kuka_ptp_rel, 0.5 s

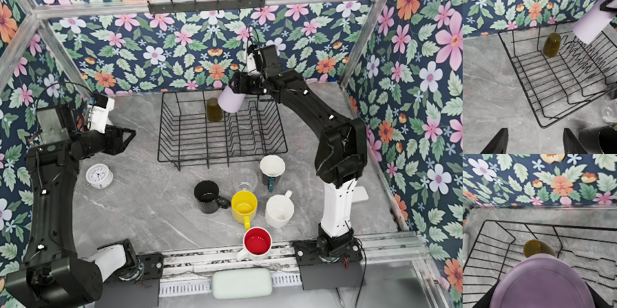R joints 20 113 104 -29 -11 22, 518 -78 245, 66 44 -60, 25 -89 -38, 68. L joints 12 63 67 -47 37 16, 311 266 290, 68 -46 -57, -44 -88 19, 49. Camera -162 -8 885, 53 -3 -85, -8 -100 -2

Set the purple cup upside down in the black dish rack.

R: PTP_REL {A1 0.28, A2 6.08, A3 12.34, A4 -6.46, A5 2.83, A6 -8.55}
R: GRIP(26.4)
L: PTP_REL {A1 5.57, A2 1.17, A3 7.01, A4 -7.59, A5 -2.01, A6 9.85}
